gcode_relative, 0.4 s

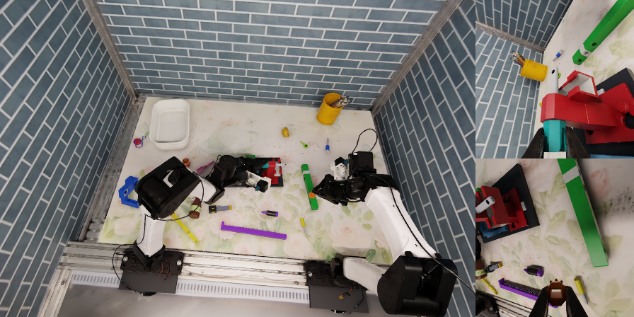R 247 -234 127, 26 42 -87, -20 -86 -48, 17. L 350 -46 96, 52 -82 -23, -47 -4 -88, 22. Camera -107 35 911, 51 2 -86, 7 -100 2

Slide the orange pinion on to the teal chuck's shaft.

T1 G91 G1 X26.0 Y5.7 Z-6.4 A6.4 B10.8 C-10.0 S2.9
T2 G91 G1 X0.0 Y0.0 Z0.0 A0.0 B0.0 C0.0 S10.6
